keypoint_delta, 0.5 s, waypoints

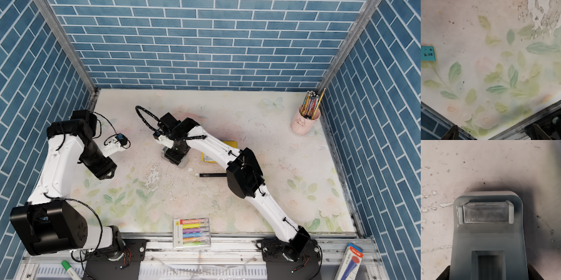R -124 875 457, -23 97 10, 49 3 87, 60. L -351 749 333, 0 100 0, 76 0 -65, 63. Camera 909, 2 85 52, 100 -2 0

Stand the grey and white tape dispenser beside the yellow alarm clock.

R503504502512499548474495476 L500500500503500497496500503
